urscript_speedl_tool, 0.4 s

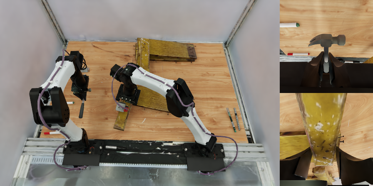R -65 868 455, -13 98 -12, -96 -10 24, 58. L -304 827 427, 0 100 -2, 100 0 2, 10. Camera 934, -1 88 48, 100 1 0

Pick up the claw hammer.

speedl(in_tool([-0.001, 0.000, -0.001, -0.01, 0.00, 0.00]), a=5) # right
rq_move(206) # right
speedl(in_tool([0.001, 0.000, -0.001, 0.01, 0.00, 0.00]), a=5) # left
rq_move(255) # left
